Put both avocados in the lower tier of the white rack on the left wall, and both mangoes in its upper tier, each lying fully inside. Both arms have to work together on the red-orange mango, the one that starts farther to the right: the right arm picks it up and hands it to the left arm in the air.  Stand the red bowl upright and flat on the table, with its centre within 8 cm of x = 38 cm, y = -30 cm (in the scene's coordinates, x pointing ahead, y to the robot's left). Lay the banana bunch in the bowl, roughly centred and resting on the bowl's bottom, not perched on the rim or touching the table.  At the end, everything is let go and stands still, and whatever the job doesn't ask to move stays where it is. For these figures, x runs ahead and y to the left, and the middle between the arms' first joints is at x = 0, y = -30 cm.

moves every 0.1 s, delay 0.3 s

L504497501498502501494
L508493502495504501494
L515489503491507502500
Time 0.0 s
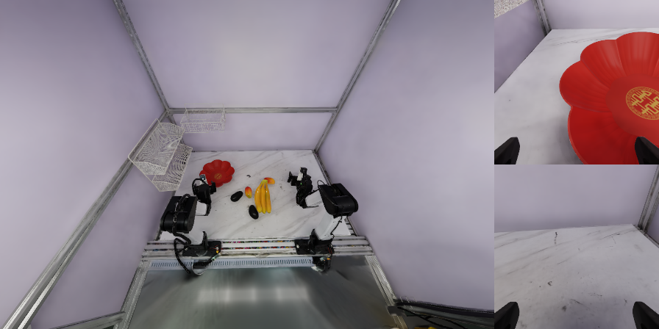C550 R586693397509519598600499491094 L425698379467537587594514530094

L521483505489510503500
L525485504486513504500
L527489501484514505500
L529493496481515505500
L531494494480515506500
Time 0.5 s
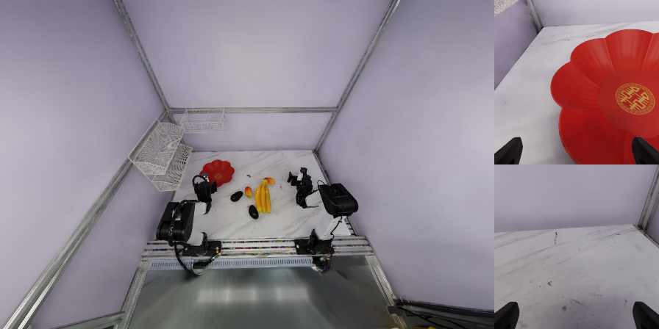C550 R586693397509519598600499491094 L429695379471543585596517523089

L532493491479516506500
L533492489479516506500
L532492486479517506500
L532491484479517506500
L531491482478517505500
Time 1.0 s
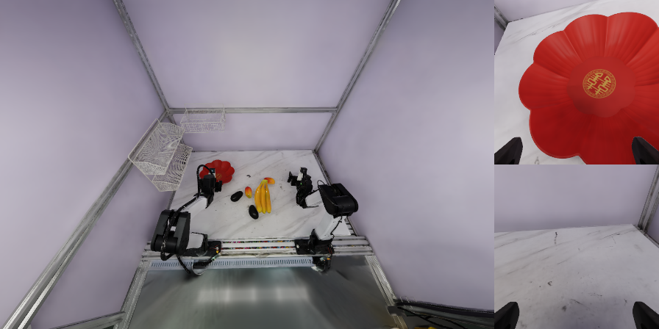C550 R586693397509519598600499491094 L441692378484560578597525501089

L531490482478517505500
L531493481478517506500
L531497478476517506500
L530499476476517507500
L528497476476516506500
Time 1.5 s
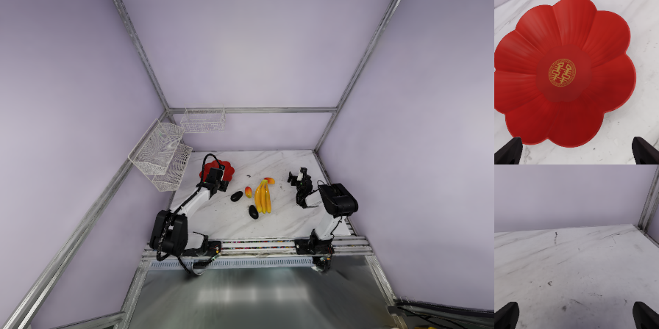C550 R586693397509519598600499491094 L454687375495577564593528474089

L528496476477516506500
L527497475476516506500
L526499474476516507500
L525500473476516507500
L522504474476516507500
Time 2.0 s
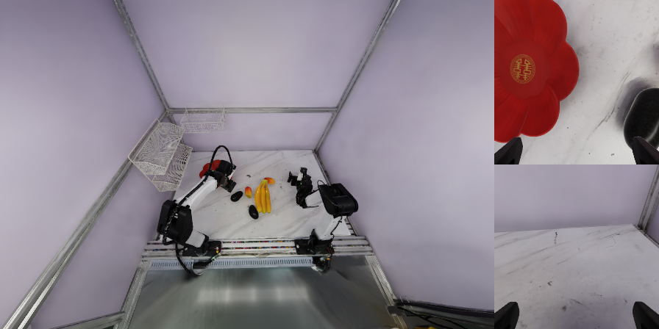C550 R586693397509519598600499491094 L467685370501591542583523449089

L519506475478514506500
L513506479481511506500
L508508481484508505500
L504507485487507504500
L502507488490505503500
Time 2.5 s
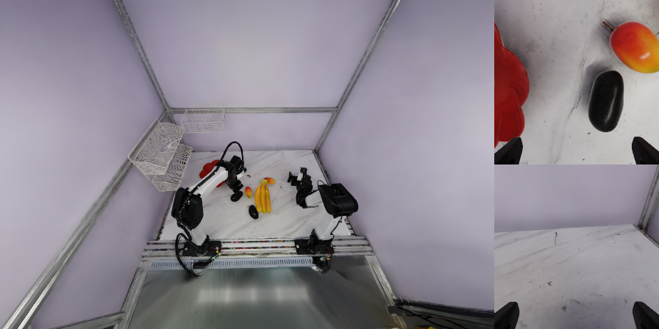C550 R586693397509519598600499491094 L477686365500598518570513430089

L503506490491505503500
L504505492492505503500
L505505493492505502500
L504505493492504502500
L502503493493503502500
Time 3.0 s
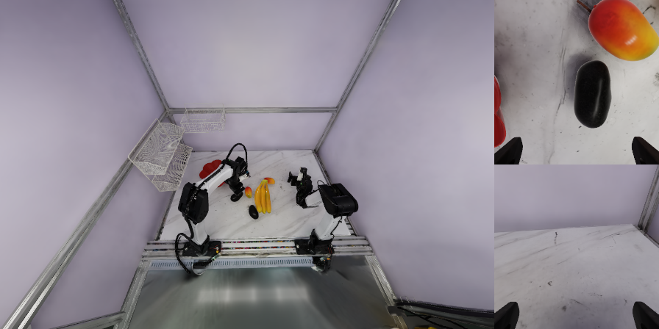C550 R586693397509519598600499491094 L479690362496600506565507424089

L501500494495502501500
L501498494496502501500
L500497494497502501500
L500497495497502501500
L500497495497501501500
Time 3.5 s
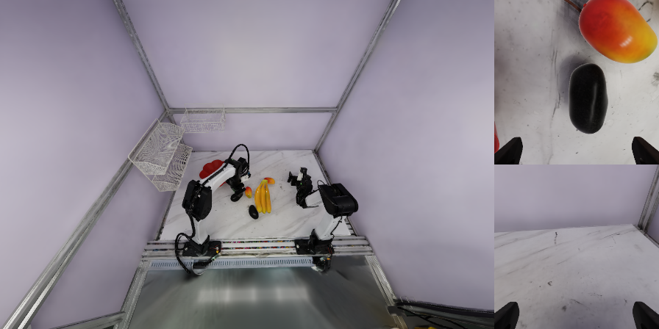C550 R586693397509519598600499491094 L480692362495600501563504422089

L501498496
L500499496
L500501497
hold
hold
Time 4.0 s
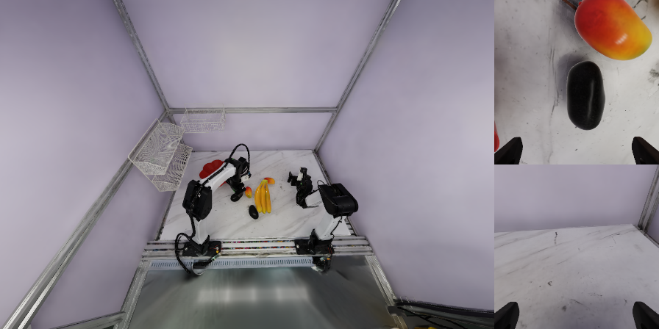C550 R586693397509519598600499491094 L481691361494600499562503421089

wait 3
L499505498
L498511494500499500500
L497522491499498501500
L495530487498497501500
L496531491499497500500
L498527496500496499500
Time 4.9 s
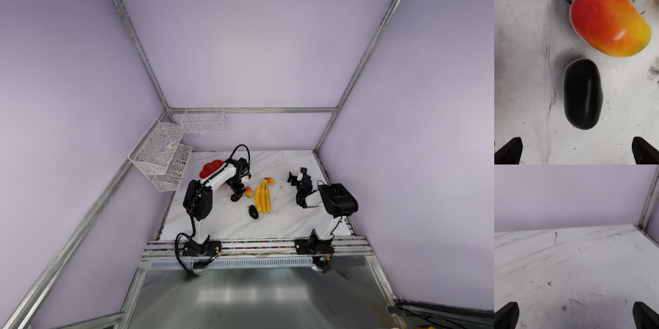C550 R586693397509519598600499491094 L480693359493600497561502421089

L500523500502497498500
L501516501502497498500
L500516500501497499500
L499515500
L498517499
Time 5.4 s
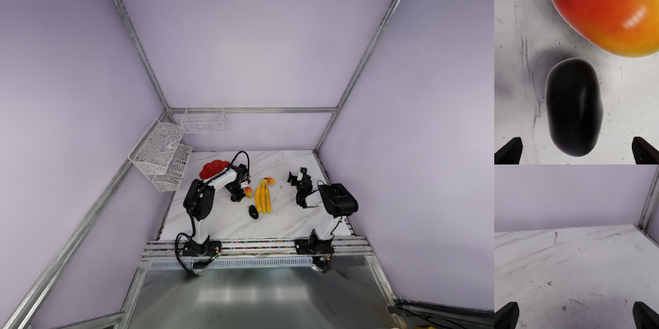C550 R586693397509519598600499491094 L479703356493600495562501422089

L498518498498498500500
L498517497498498500500
L497516497
L497516496
L496512497
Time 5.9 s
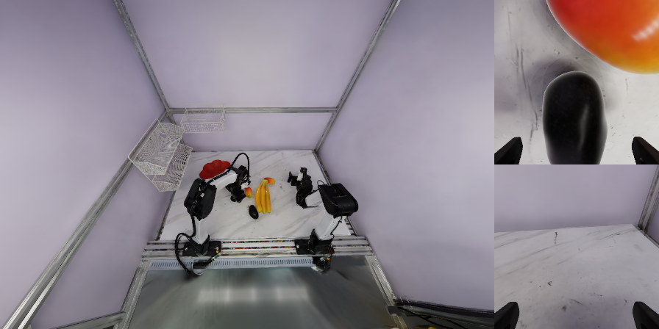C550 R586693397509519598600499491094 L480707357494600496563500422089

L496510497
L496508496
L496507495
L496507495
L495507495
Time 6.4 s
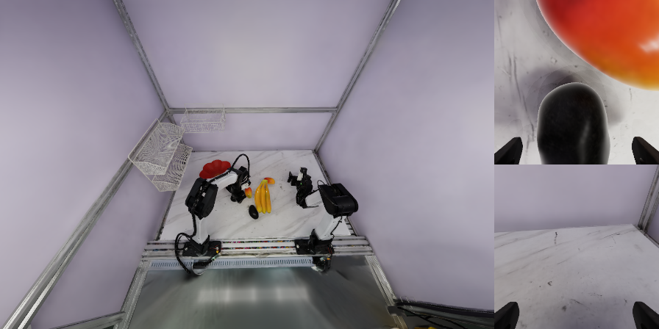C550 R586693397509519598600499491094 L481709357494600496563500422089

L496505496
L498503498
hold
hold
hold
